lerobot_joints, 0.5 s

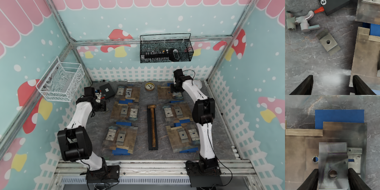R joints 10 137 126 -55 4 8, 559 -223 97, 42 -1 -91, 0 -100 1, 48. L joints 8 94 74 -46 4 8, 386 352 139, 41 0 -91, 1 -100 0, 67. Camera -94 45 906, 61 0 -80, -3 -100 -2
{"right_j1.pos": 9.7, "right_j2.pos": 136.7, "right_j3.pos": 125.9, "right_j4.pos": -54.5, "right_j5.pos": 3.7, "right_j6.pos": 8.1, "right_grip.pos": 51, "left_j1.pos": 8.0, "left_j2.pos": 94.0, "left_j3.pos": 74.4, "left_j4.pos": -46.4, "left_j5.pos": 3.7, "left_j6.pos": 7.8, "left_grip.pos": 71}

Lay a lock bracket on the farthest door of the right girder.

{"right_j1.pos": 13.4, "right_j2.pos": 143.9, "right_j3.pos": 135.8, "right_j4.pos": -59.0, "right_j5.pos": 5.2, "right_j6.pos": 11.8, "right_grip.pos": 45, "left_j1.pos": 8.0, "left_j2.pos": 94.0, "left_j3.pos": 74.4, "left_j4.pos": -46.4, "left_j5.pos": 3.7, "left_j6.pos": 7.8, "left_grip.pos": 71}
